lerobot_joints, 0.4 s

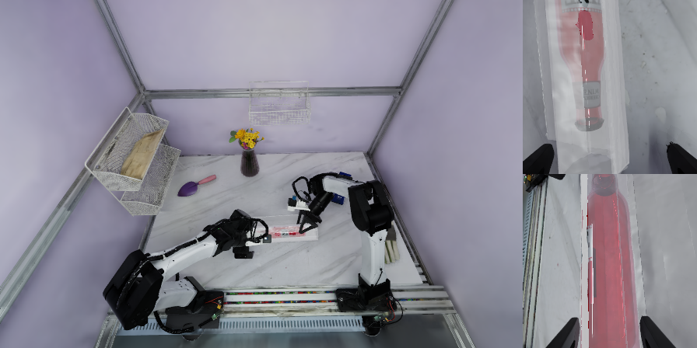R joints 17 122 82 -73 -43 -72, 264 -103 46, -47 57 -67, 82 1 -57, 52. L joints -40 71 35 -23 5 55, 209 103 62, 32 -40 -86, -93 3 -37, 93. Camera -146 61 888, 65 0 -76, -2 -100 -1
{"right_j1.pos": 16.9, "right_j2.pos": 122.2, "right_j3.pos": 82.4, "right_j4.pos": -73.0, "right_j5.pos": -43.2, "right_j6.pos": -71.7, "right_grip.pos": 55, "left_j1.pos": -40.1, "left_j2.pos": 71.4, "left_j3.pos": 34.5, "left_j4.pos": -23.1, "left_j5.pos": 5.2, "left_j6.pos": 54.5, "left_grip.pos": 100}

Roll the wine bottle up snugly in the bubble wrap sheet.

{"right_j1.pos": 16.6, "right_j2.pos": 128.4, "right_j3.pos": 86.3, "right_j4.pos": -84.4, "right_j5.pos": -42.8, "right_j6.pos": -74.3, "right_grip.pos": 44, "left_j1.pos": -43.2, "left_j2.pos": 66.6, "left_j3.pos": 27.1, "left_j4.pos": -6.8, "left_j5.pos": 3.4, "left_j6.pos": 54.4, "left_grip.pos": 100}
